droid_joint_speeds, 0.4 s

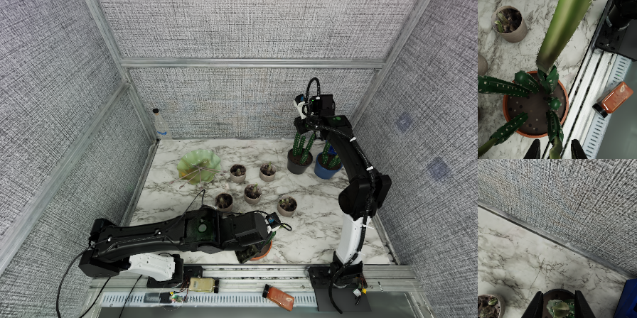R joints 10 117 124 -44 -5 -17, 559 -198 302, 77 20 -61, 38 -91 18, 27. L joints -84 71 76 -64 -9 -14, 59 17 252, 21 -49 -85, -92 -39 -1, 27. Camera -134 70 876, 64 0 -77, 0 -100 1

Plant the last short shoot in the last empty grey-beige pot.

[0.00, 0.00, 0.00, -0.01, 0.00, 0.00, 0.70, 0.00, 0.00, 0.00, 0.00, 0.00, 0.00, 0.70]
